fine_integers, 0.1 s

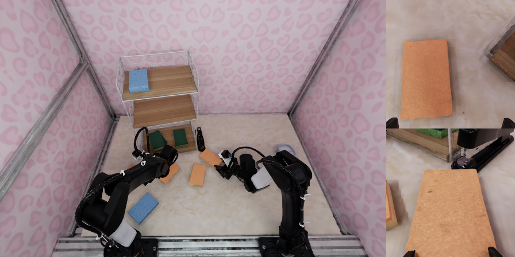R 384 -74 12, 58 71 -40, 77 -64 -1, 54. L 316 282 82, 41 54 -73, 82 -58 3, 87. Camera -113 57 894, 64 0 -77, -1 -100 -1
38361,-7365,1180,-20801,-9701,-13594,5365,31582,28154,8217,-23589,-12342,-9489,8673

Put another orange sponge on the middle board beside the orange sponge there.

38285,-7443,2790,-20845,-9754,-13533,1356,29776,29860,7761,-22829,-12712,-9308,8782
